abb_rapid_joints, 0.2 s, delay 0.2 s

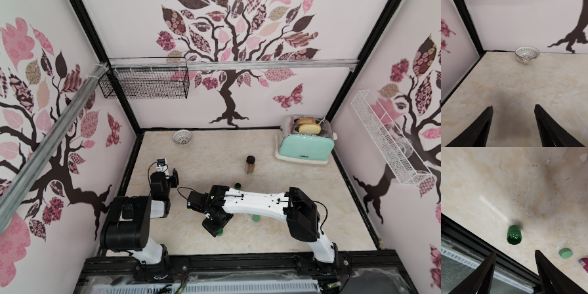R joints 71 123 103 -70 0 24, 135 86 80, -1 -1 -100, 73 -68 0, 62. L joints 2 90 21 47 -4 -1, 387 325 98, 92 9 -37, 9 -100 -2, 62. Camera -125 74 890, 64 -1 -77, -2 -100 -1
T_ROB_R: MoveAbsJ [71.1,122.9,102.6,-70.0,0.3,24.0], vmax, fine, tool0;
T_ROB_R: g_MoveTo 61.9;
T_ROB_L: MoveAbsJ [2.4,90.3,21.0,46.8,-4.3,-1.1], vmax, fine, tool0;
T_ROB_L: g_MoveTo 61.8;

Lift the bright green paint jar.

T_ROB_R: MoveAbsJ [71.3,124.3,98.4,-64.4,0.3,24.5], vmax, fine, tool0;
